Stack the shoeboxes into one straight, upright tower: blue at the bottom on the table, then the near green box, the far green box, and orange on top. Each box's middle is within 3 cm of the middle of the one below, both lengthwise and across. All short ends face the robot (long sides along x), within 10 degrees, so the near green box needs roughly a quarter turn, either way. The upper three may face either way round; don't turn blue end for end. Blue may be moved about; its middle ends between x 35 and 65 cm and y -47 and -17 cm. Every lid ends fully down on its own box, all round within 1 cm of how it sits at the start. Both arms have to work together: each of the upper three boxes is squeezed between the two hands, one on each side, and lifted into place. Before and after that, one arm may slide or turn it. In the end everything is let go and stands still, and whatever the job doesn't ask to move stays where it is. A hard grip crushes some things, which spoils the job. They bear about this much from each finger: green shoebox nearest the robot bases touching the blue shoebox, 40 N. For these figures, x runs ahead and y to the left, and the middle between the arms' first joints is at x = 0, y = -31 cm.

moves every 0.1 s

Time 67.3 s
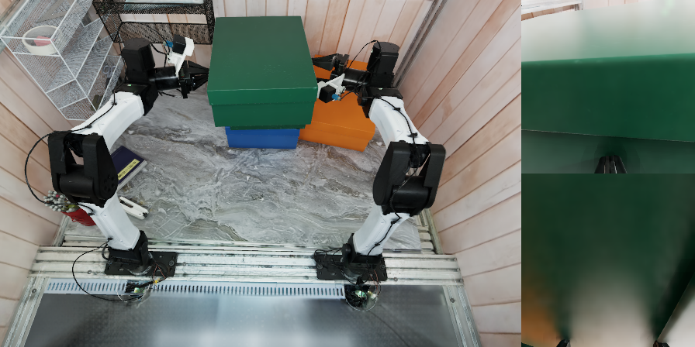C561 R536634408409508541503403524052 L474635406597508524524501403000

R477481505506487502500 L535475513515517495500
R475484505505486502500 L535477514514516495500
R474485504505486502500 L535478512514516495500
R472486507504486502500 L534481515514514496500
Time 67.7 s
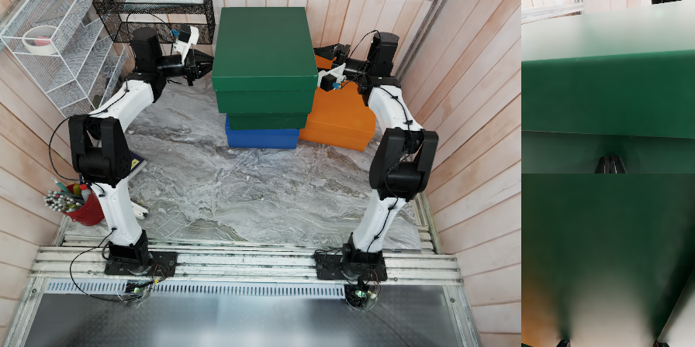C561 R539634418410507543503403523052 L477636418598505519519502402000

R470487508504485502500 L534482516513513496500
R468485503504485502500 L533480510513512497500
R466487504506485502500 L533481512515511497500
R465489503507484502500 L534483511516510497500
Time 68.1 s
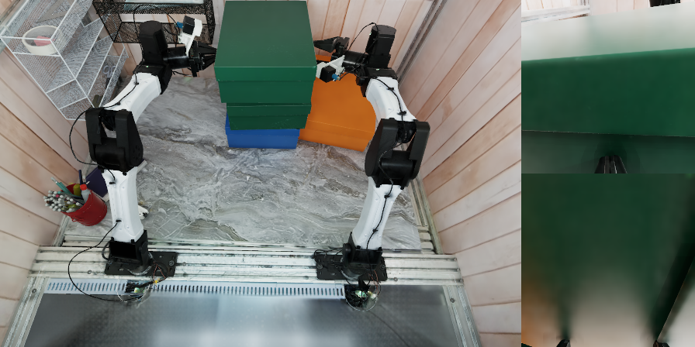C561 R540635428410507543503402522052 L478637430598502518518504402000

R464488500508484502500 L534482507516509497500
R463496493506484502500 L534488497515509497500
R463499486505484502500 L534489490514508497500
R463500484505484502500 L534489488514508497500
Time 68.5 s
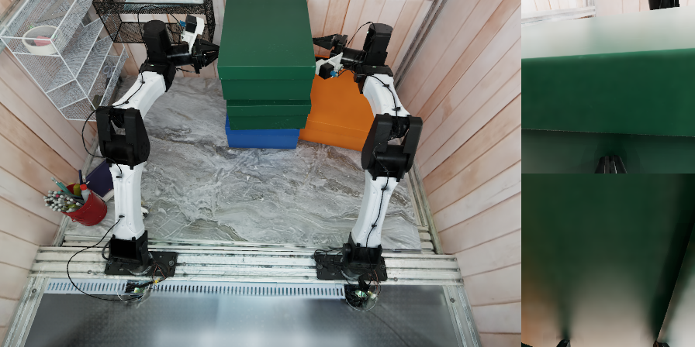C561 R540638434410506543503402520052 L478640435598501518518507402000

R462501484505484502500 L534490488514508497500
R462500482505484502500 L534490488513507498500
R462500480504484501500 L534489485511507498500
R462500477503484501500 L534490484510507498500
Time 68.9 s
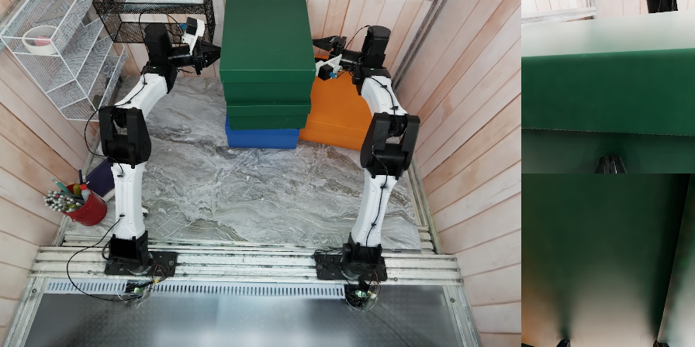C561 R540640436410505543504402519052 L479642436598499518518509402000

R462503477502484501500 L534492484509507498500
R462506477501484501500 L534494483508507499500
R462509477501484501500 L534496483507507499500
R462509477500484501500 L534497483506507499500
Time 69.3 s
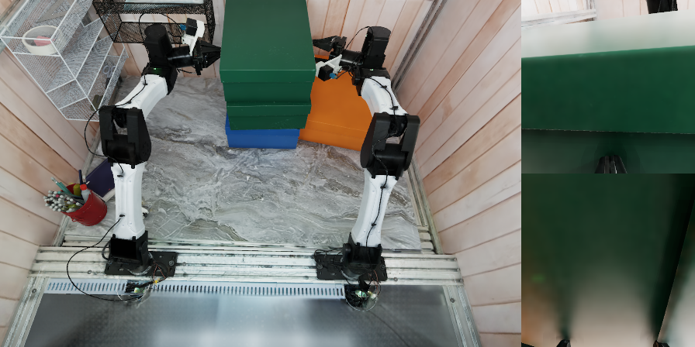C561 R540640436410504543504402517052 L479642436598498518518511402000

R462509477499484501500 L534497483505508499500
R462509478498485501500 L534496483505508499500
R462509478498485501500 L534496483504508499500
R462508478498485501500 L534496483504508499500
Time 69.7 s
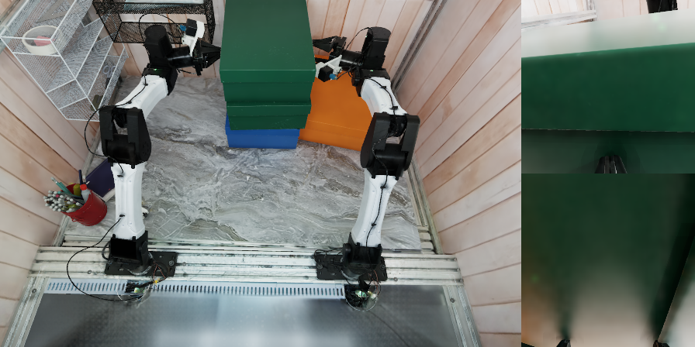C561 R540640436410504543504401516051 L479642436598498518518512402000

R462509478498485501500 L534496483504508499500
R462508478497485501500 L534496483504508500500
R462509478497485501500 L534496483504508500500
R462508478497485501500 L534496483504508500500
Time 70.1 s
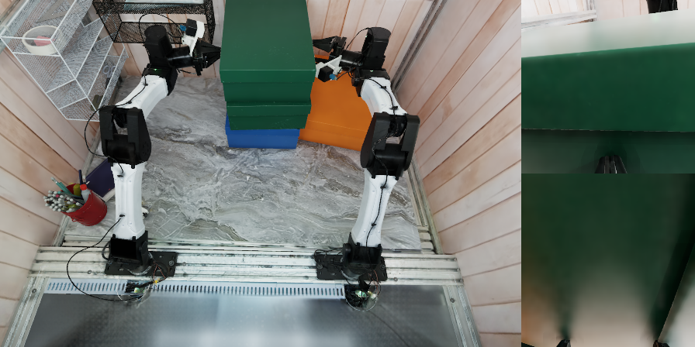C561 R540640436410503543504401516051 L479642436598498518518512402000

R465509481497487500500 L531497486503506499500
R469510484496489500500 L528498489503505499500
R481510490496493500500 L515500496502502500500
R494511495495496500500 L502502503501499500500
R494511495495496500500 L503502503
R506508496496497501500 L490500504505498500500
R520504497497498502500 L476499505509497500500
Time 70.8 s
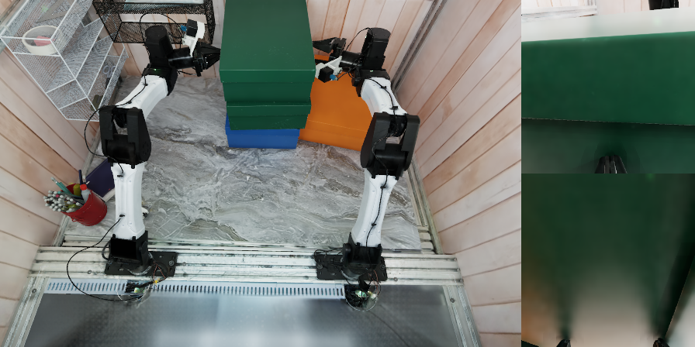C561 R540641435409504541504402518051 L478644436598499518518508402000

R528501493493501505495 L472499494514494503514
R532500489489504508495 L470498484520492505506
R528499483487506509489 L477489468523490507506
R519485476489505510491 L486468458529490508500
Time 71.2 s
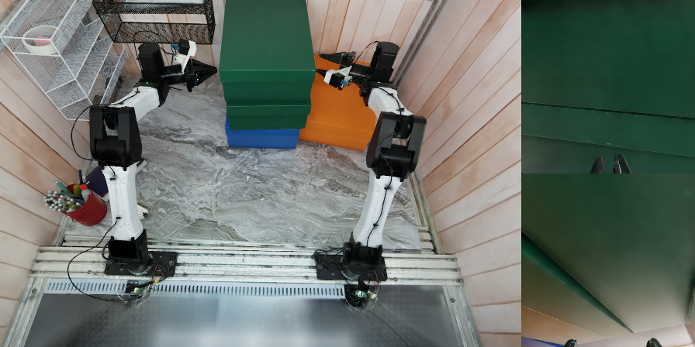C561 R550651433411504545514408536041 L468657431597505525524506403006

R511470475495504508495 L491455460531490508500
R510467475497504508491 L493457463531488509509
R510473477496505508493 L494469464528487510509
R511481478494505508495 L494480466524486509505
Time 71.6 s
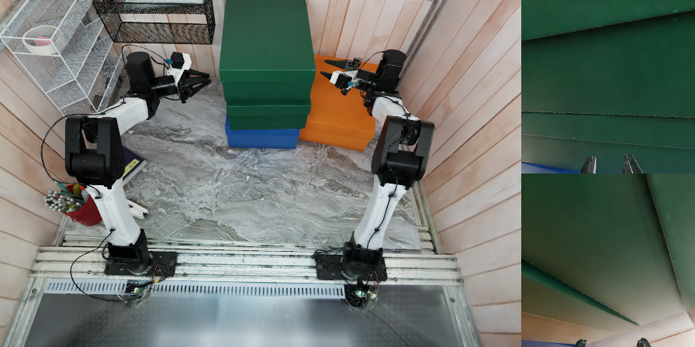C561 R552648425412501548523414545032 L466652417594508534531523408016

R515484480492506508490 L495481466524485510512
R515483479492506509493 L497481466524484511511
R513482479493506508495 L499478469524485511506
R513482478493507509490 L504478469524485512514
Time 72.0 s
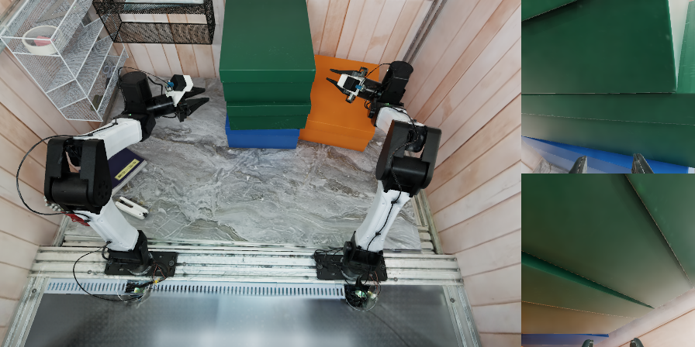C561 R556650419414500552533424556021 L464655403588514546539535415030

R514483479493507509493 L506481470524484513514
R513484481494507508495 L506484474522485512507
R514484482494507508493 L510484476522485512515
R514485481493507509494 L513484479523485512515
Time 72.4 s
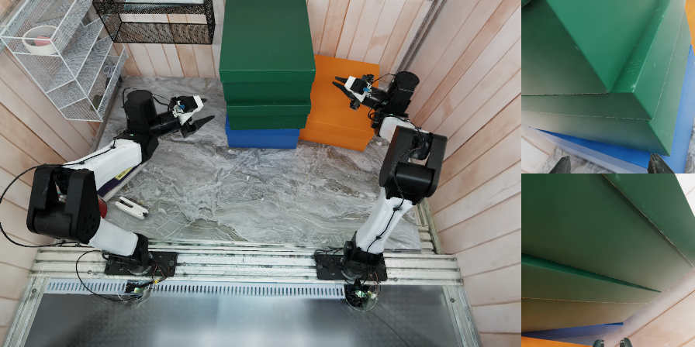C561 R560650413417499556543435563011 L468658391580519556542549424051

R513486481494507508500 L515485479522487512508
R513487480493507509500 L520483482522488511511
R513487480493507509500 L522481487523489510511
R513488481493507509500 L524481488522489509506
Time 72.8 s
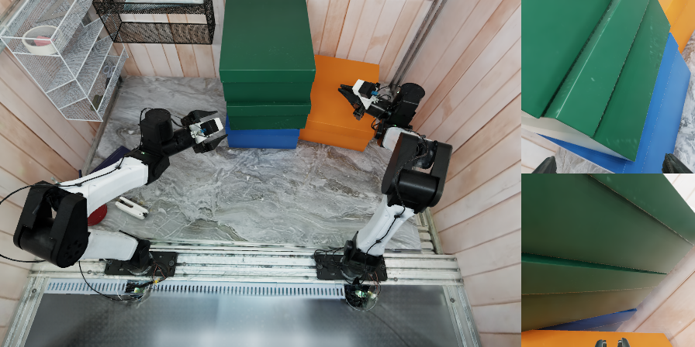C561 R563652407421498561553449568009 L478662381575524561536563431066

R513488481494507509500 L526481492522490508509
R513489481494507509500 L528477496523490506509
R513489481494507509500 L529474499524491504505
R513489481494507508495 L531478502523491504506
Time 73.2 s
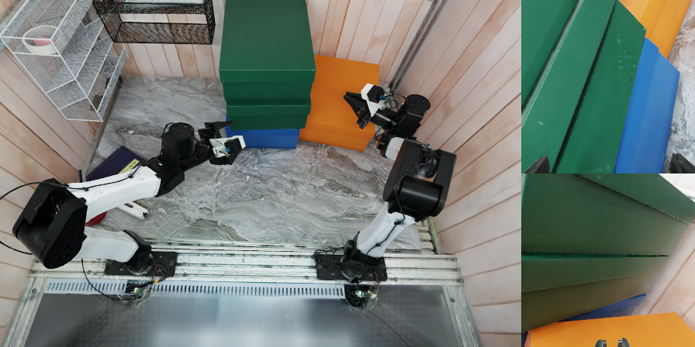C561 R567653401424497565561463570007 L490665374572526565528574439076

R513489481494507508495 L532483505521490504506
R512491481493507509495 L534483506520490504500
R512492481493507509500 L535478509520489503500
R512493481493507509500 L537471513521489501500
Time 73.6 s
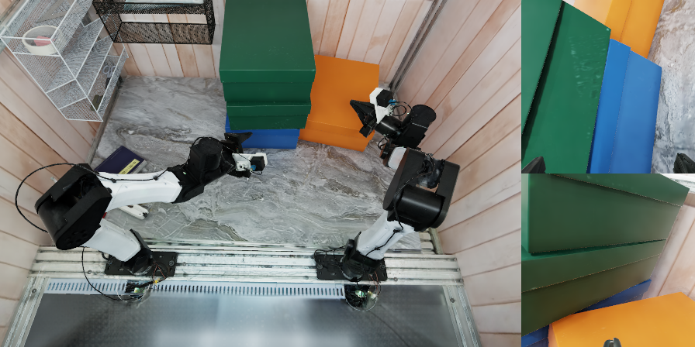C561 R571654396428498570568478570000 L501675371566531568517582446080

R513493481493507509500 L539467515522489499500
R513493481494507509500 L539469517522489499500
R512494481493507509500 L539472517521488500500
R511495481493507509500 L539472517520488500500
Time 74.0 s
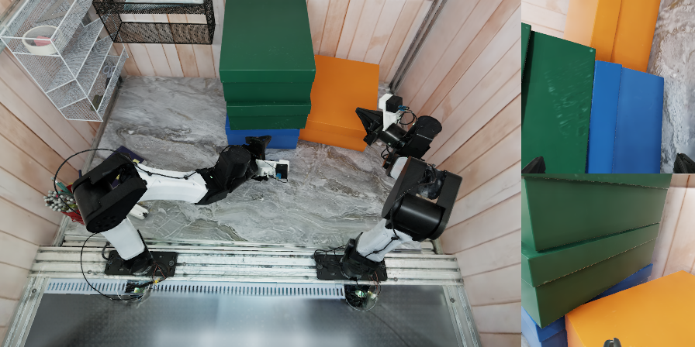C561 R574656390433498574574494567000 L514680372559531574508590457080

R511495481494507510500 L540472518519487500500
R512497481493507510500 L540474519519487500500
R512498482493507510500 L539477520518487500500
R511496482494506509500 L537480521517487500500
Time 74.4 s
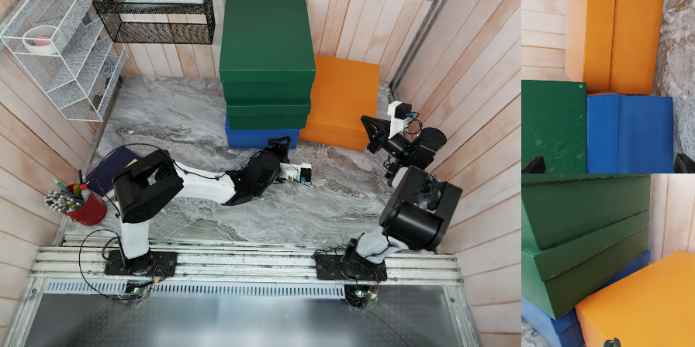C561 R578658384438498579578511562000 L528683375551528582500595468080

R510496481494506510500 L537481522517487501500
R509498480494506510500 L536481522517487500500
R509499480494506510500 L535484523516487500500
R509498480494505509500 L534487524516487500500
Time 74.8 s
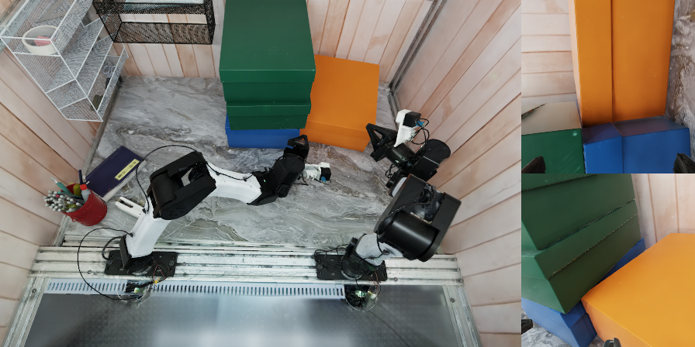C561 R582660378444499583580528554000 L541687380541522588493597479080

R509497481495505509500 L533488525515487500500
R508498481495504508500 L529490527514488499500
R507500482496504507500 L526493529512490497500
R506500483497504505500 L522494529511492496500
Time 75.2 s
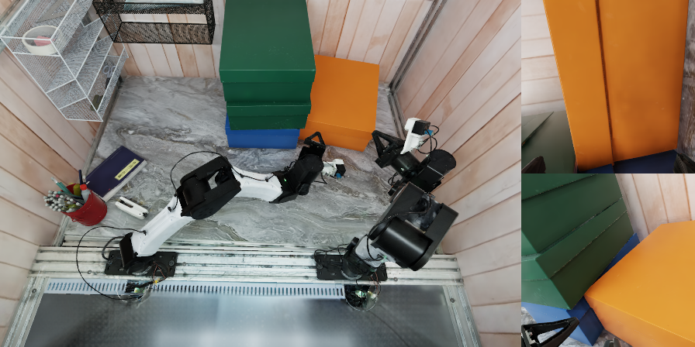C561 R585661373449499586579539547000 L552692388534516593488598488080

R503499488498503503500 L514490521509494494500
R501497491 L508485521507495493500
R499496494 L504478524507495492500
R499497495 L505474527507495490500
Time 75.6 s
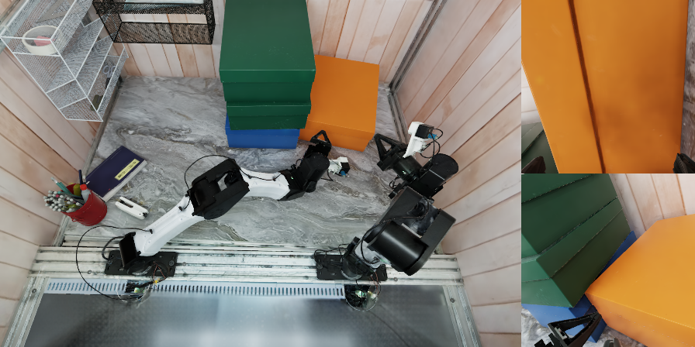C561 R586661371451500587579543545000 L555695393531514594486599490080

R499497496 L504476521506496490500
R499497496502501498500 L503480516505497491500
R499497496502501498500 L504481512505498491500
R498496496503501498500 L504480512505499491500
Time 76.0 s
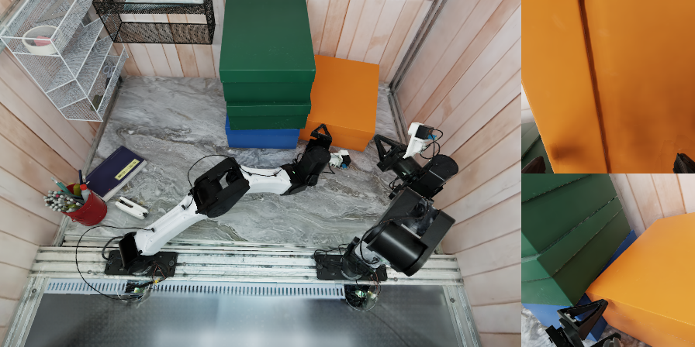C561 R586661371451500587578544544000 L556694398529513595487599490080

R499496498503501498500 L504478513505499491500
R500496499502501498500 L503478511505498491500
R501496500502501498500 L503477511506498490500
R501497500 L503477511506498489500
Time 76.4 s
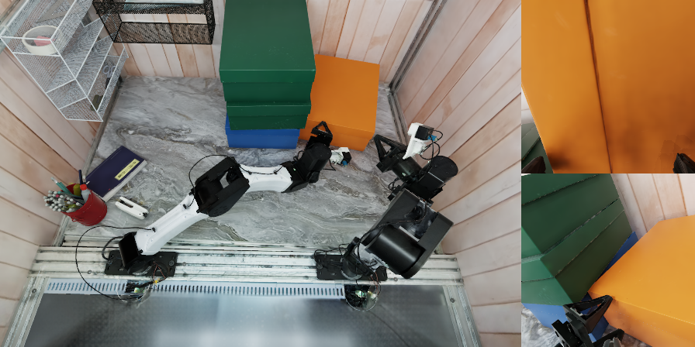C561 R585661370451499587579542545000 L556693400529513595487599491080

L502477511506498489500
L501478509506498490500
L502478506506499490500
L503479504506499490500
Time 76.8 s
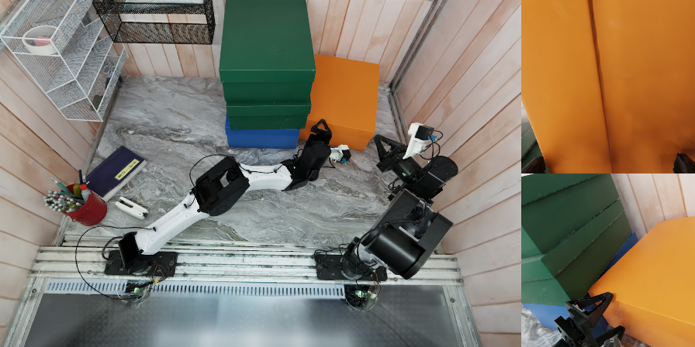C561 R586660370451499587579542545000 L556693402528512595488599491080

L504479503506499490500
L503478503506499490500
L503479502505499491500
L502481502505500492500
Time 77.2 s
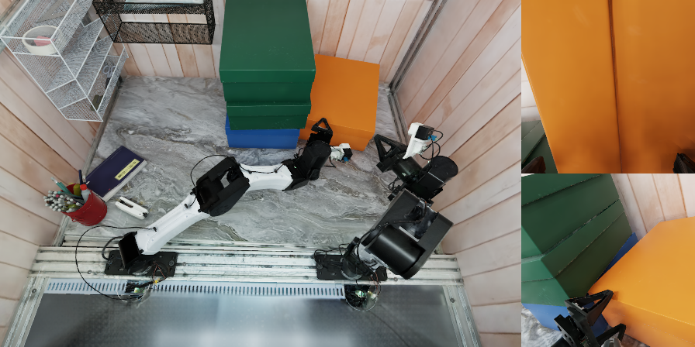C561 R586660370451499587579541545000 L557691402528510595491599493080

L501485501504500493500
L500490501503500495500
L500494501501500497500
L500498500
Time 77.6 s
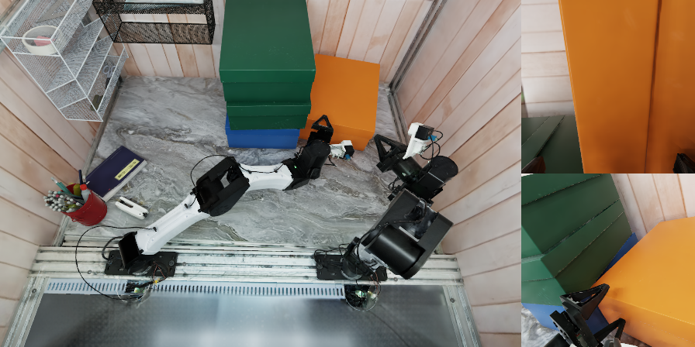C561 R586660370451499587579541545000 L557688402529506596496600495080

hold
hold
L499500500500500500493
L499500500500500500493
L499500500500500500486
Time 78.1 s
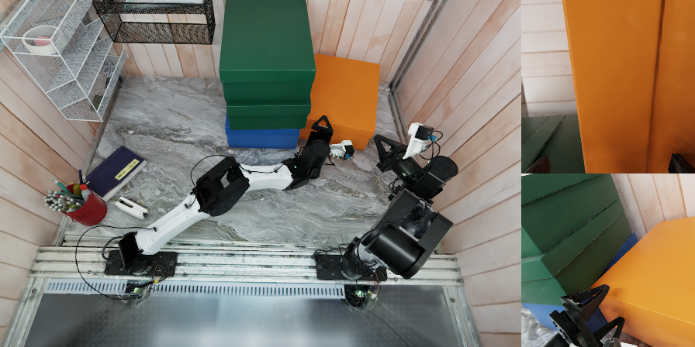C561 R586660370451499587579541545000 L557688403529505596496600495071

L499501500500500500486
L499501500500500500486
L499501500499500500486
L499502500499500501486
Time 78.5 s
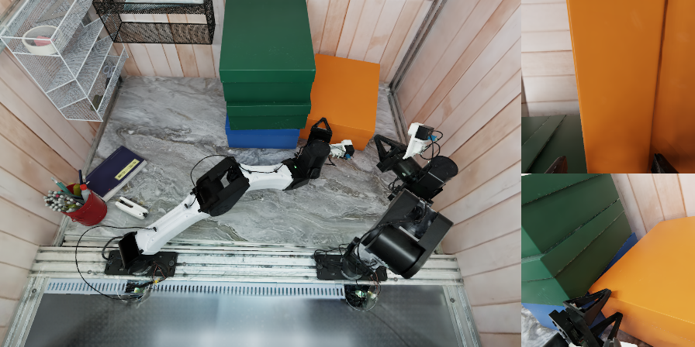C561 R586660370451499587579541545000 L557688403529505596497600496049

L499502500499500501486
L499502500499500501486
L500499500500500500486
L500499500500500500486
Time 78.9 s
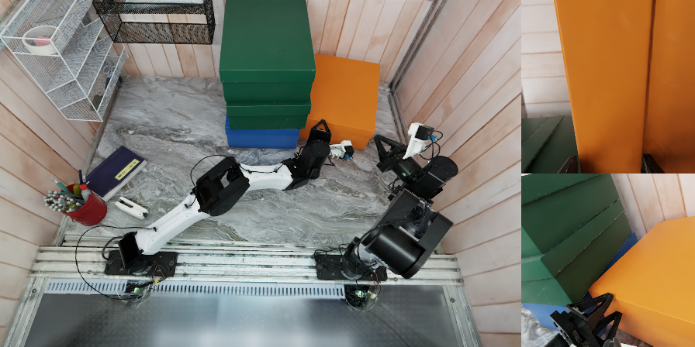C561 R586660370451499587579541545000 L557688403529506596496600495038

L500499500500499500486
L500499500500499500486
L500499500500500500493
L500499500500500500493
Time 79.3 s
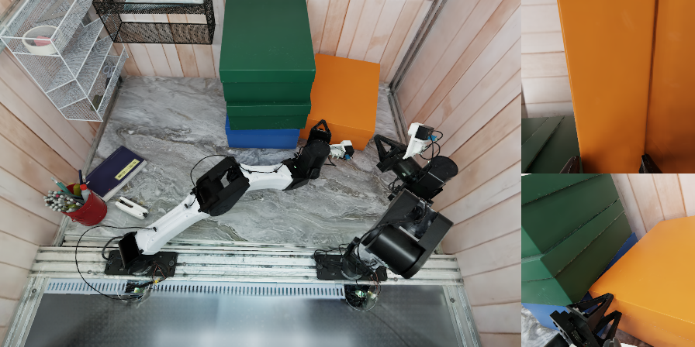C561 R586660370451499587579541545000 L557688403529506596496600495036

L500497498500499499493
L500496496501499498490
L501494483501500497490
L503493469502501496490
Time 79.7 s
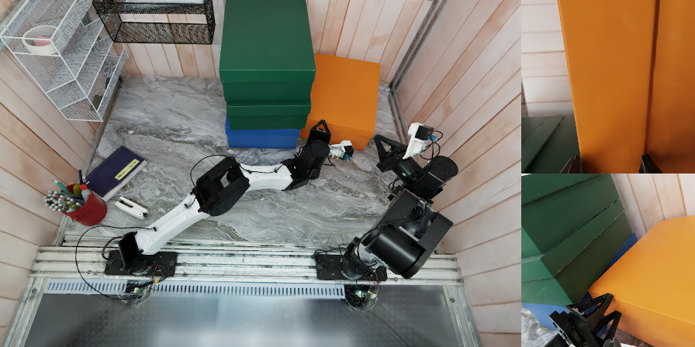C561 R586660370451499587579541545000 L557688402529505595497600496036

L501493458501502496490
L502493450501503497490
L503493449501504497490
L501493449501505498490
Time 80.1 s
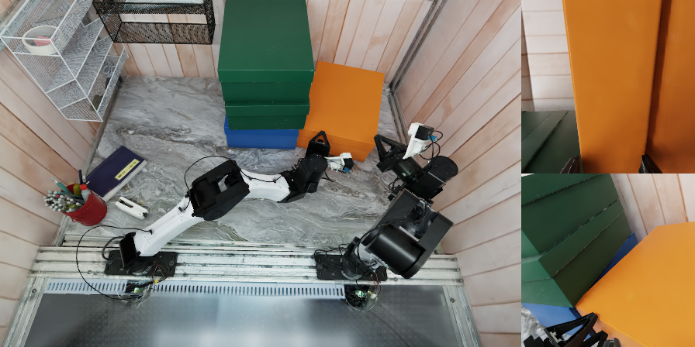C561 R586660370451499587579541545000 L556688389532504595498600496036

L500493449501506498490
L498493449501506499490
L496494449500506499490
L494494448500506499490
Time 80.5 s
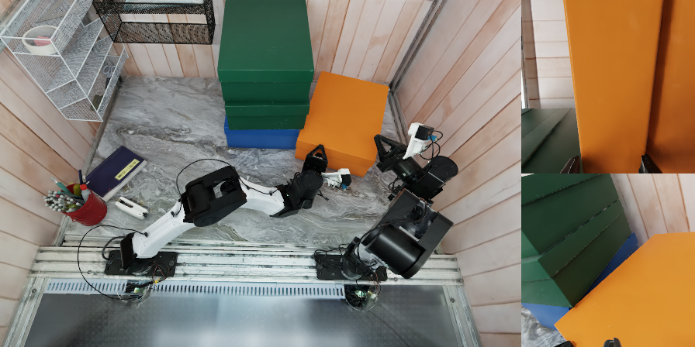C561 R586660370451499587579541545000 L553688376537504593499600496036

L493494450500506499490
L490495450501506499490
L488495451501506499490
L486495453501505499490
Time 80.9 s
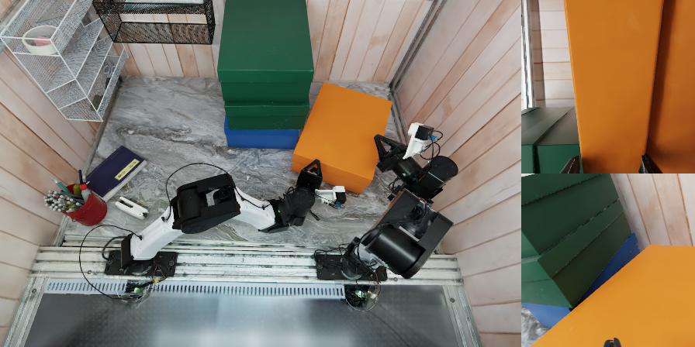C561 R586660370451499587579541545000 L548688362542504591498600496036

L484496454500504500490
L482496454500503500490
L481497455
L479497456
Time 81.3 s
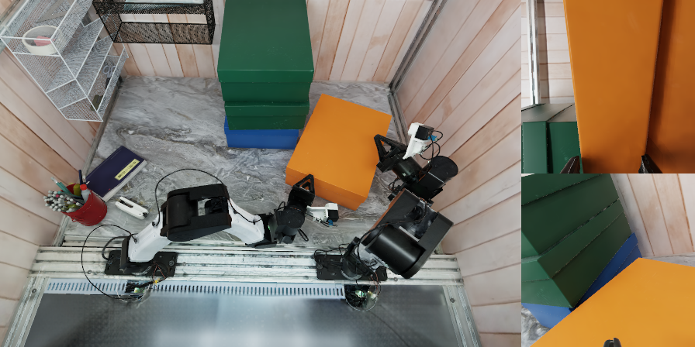C561 R586660370451499587579541545000 L542688349545504589498600496036

L477498457500502500490
L476498458
L478499461
L481499466
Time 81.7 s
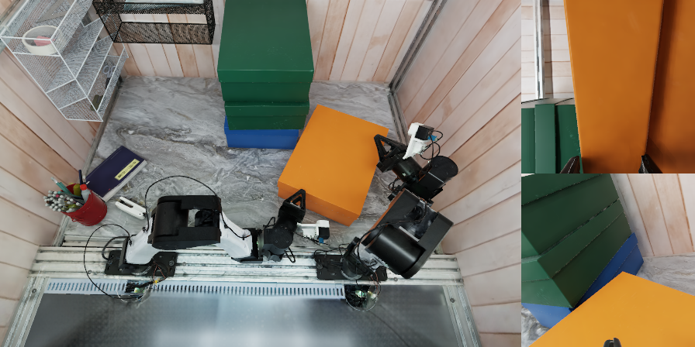C561 R586660370451499587579541545000 L535688337546504588498600496036

L484499472500500501490
L485500476
L487500480
L490500485
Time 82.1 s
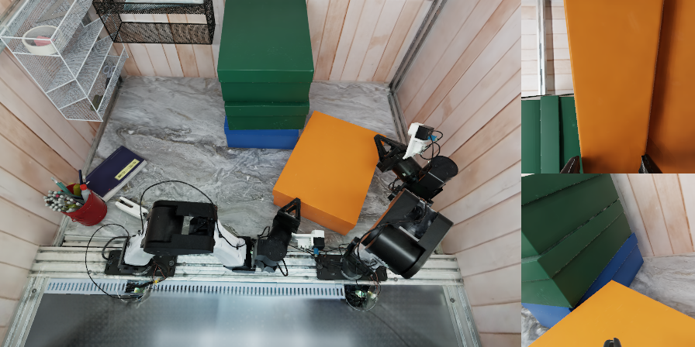C561 R586660370451499587579541545000 L532688331547504588498600496036

L492500486500500502490
L493500487
L493500486500501502490
L494501485500502503490
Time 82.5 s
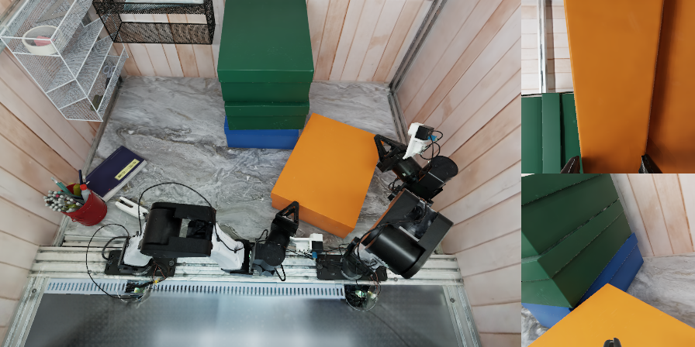C561 R586660370451499587579541545000 L530688328547504588498600496036

L494501485500503503490
L495501486501502503490
L496501488501502503490
L497501491501502503490
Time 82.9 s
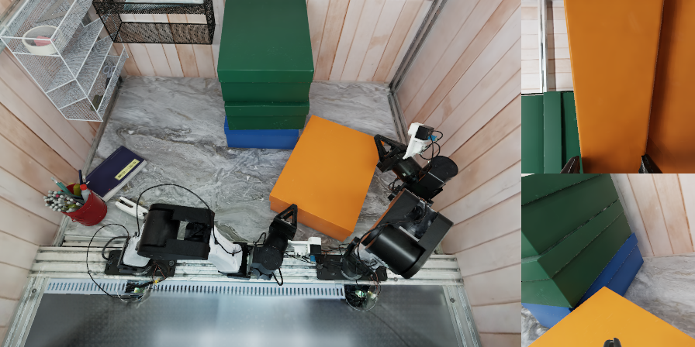C561 R586660370451499587579541545000 L529688326547504588498600496036

L498501493501502503490
L498501493501502503490
L498501493500502503490
L498501493500502503490
L499501494500502503490
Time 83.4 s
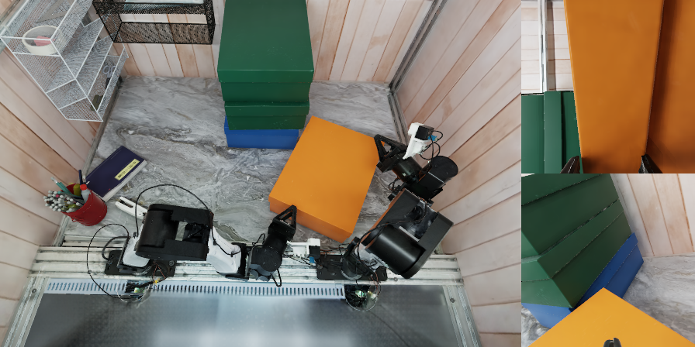C561 R586660370451499587579541545000 L528688325548504588498600496036

L500501496501501503490
L500501498
hold
hold
hold
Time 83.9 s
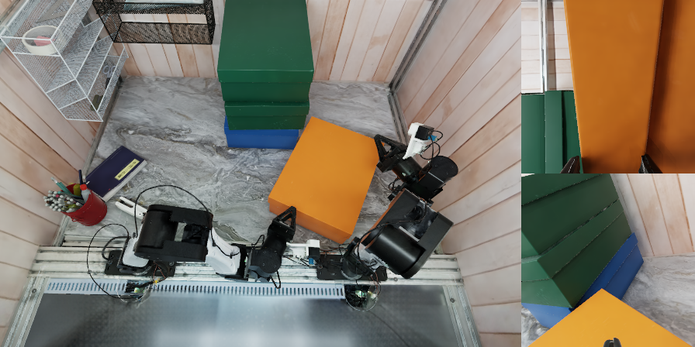C561 R586660370451499587579541545000 L528688325548504588498600496036

L500501500500501502520
L500501500500501502520
L501500500500500500514
L502495502500500496500
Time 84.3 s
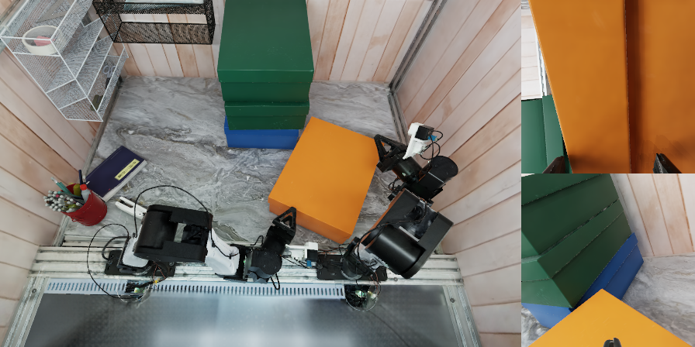C561 R586660370451499587579541545000 L528690324548506587491600498055

L502493502499499495500
L502493502499499494500
L501493502499499494524
L501494502499499494524
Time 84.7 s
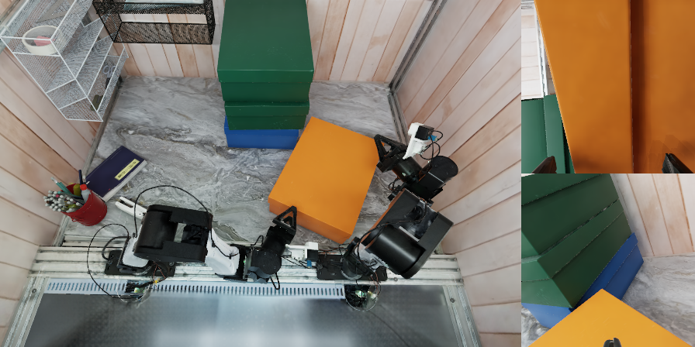C561 R586660370451499587579541545000 L528690324549506587492600498072

L497495495499498495516
R500501500 L492496488499497496500
R502509497495502503500 L490495478498505496500
R504517494491504506500 L488494471497513496500
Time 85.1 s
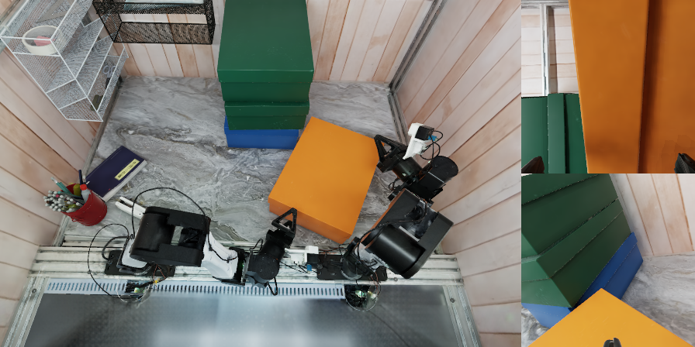C561 R586661370452500588579543544000 L527688320551505586497600496081

R506525484486508509500 L475497483497519500500
R506529474484511511500 L467498496497522502500
R502526476487508509500 L474500502498518502500
R502528474486508511500 L476501506498519503493
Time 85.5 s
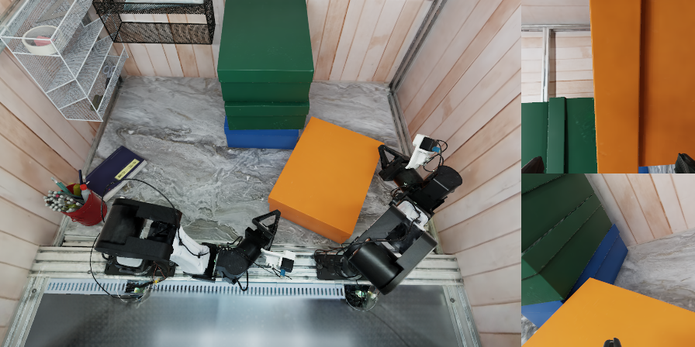C561 R589665364462506592580552530000 L516686318566508575496600494080

R504532471485510513500 L477503506498524505493
R506535463484513514500 L471506510499526507487
R503535461485514514500 L473504512500527506491
R500537462485514514500 L484504512501527505488
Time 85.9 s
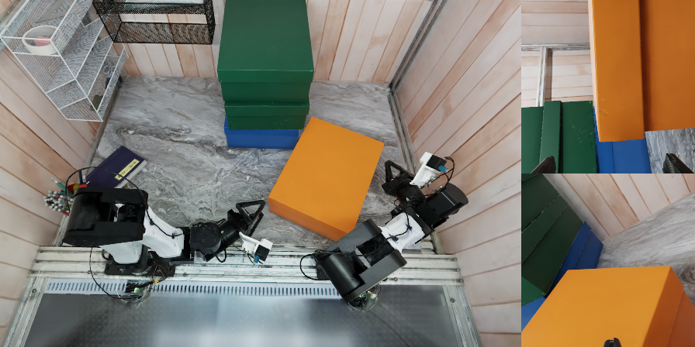C561 R595672354479514597579561508000 L505685327578512562491599492065

R497540463486514515500 L490506511501527504493
R495541467485513517500 L498506511502527503491
R493542471485512518500 L502506511502528502494
R489539477485509520500 L507508513502529501493
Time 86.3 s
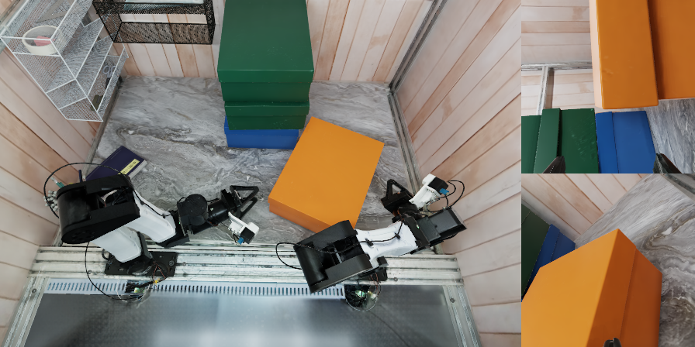C561 R597680344495524597571569487000 L502685337587511548490599494053

R486536482486507520500 L512512515501529501500
R483532487487504522500 L518513518500530499500
R483530490488503523500 L519512520500529498500
R485522493491502518500 L514510508500523499500
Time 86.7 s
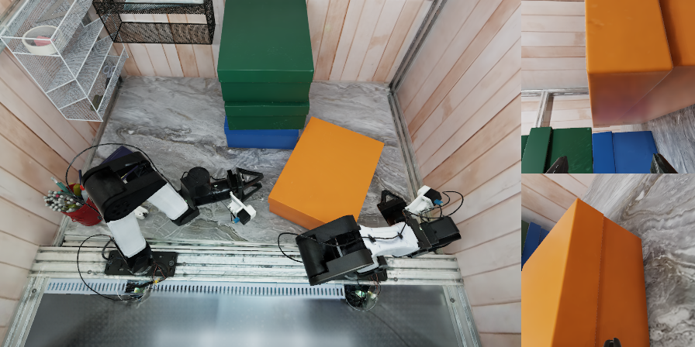C561 R595689340495535593556579473000 L506687350595509529492600495051

R485519495491501518500 L514512506500523499500
R485518496491501520500 L514516510499523498500
R485519496490502524500 L519522520498524498500
R484519497489502526500 L518525526497523498500
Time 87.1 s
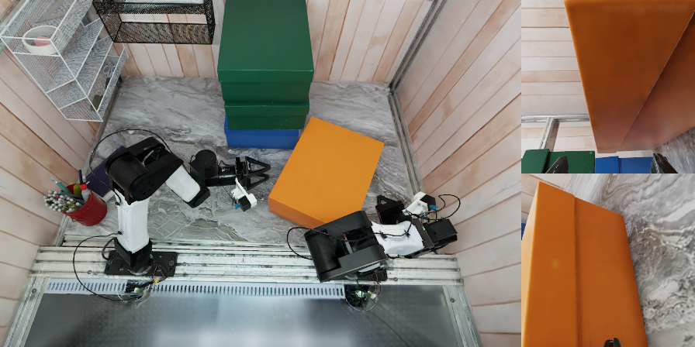C561 R593695339491543590540584464000 L512688358599504510496600499051

R485515498490501523500 L518524519497523498500
R487510499492501519500 L517523512496520499500
R489506499493501516500 L512524508495517500500
R491504500495501513500 L508524505495513501500
